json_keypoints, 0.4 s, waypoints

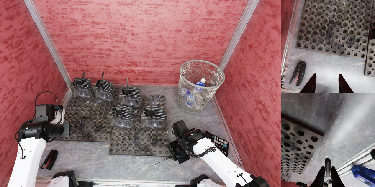R 149 -191 90, 2 27 -96, -89 -44 -14, 8. L 218 345 205, 48 8 -87, 16 -99 0, 35. Camera -134 -41 882, 67 2 -74, 3 -100 0
{"right": {"points": [147.3, -223.5, 205.1, 162.0, -184.5, 91.7, 136.8, -197.1, 87.7]}, "left": {"points": [160.7, 335.6, 310.1, 222.6, 317.8, 205.2, 213.7, 371.8, 205.0]}}

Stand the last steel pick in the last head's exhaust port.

{"right": {"points": [173.6, -178.0, 262.6, 210.3, -131.1, 157.9, 200.0, -146.1, 149.5]}, "left": {"points": [160.5, 335.4, 310.0, 222.6, 317.2, 205.1, 213.5, 372.2, 205.0]}}
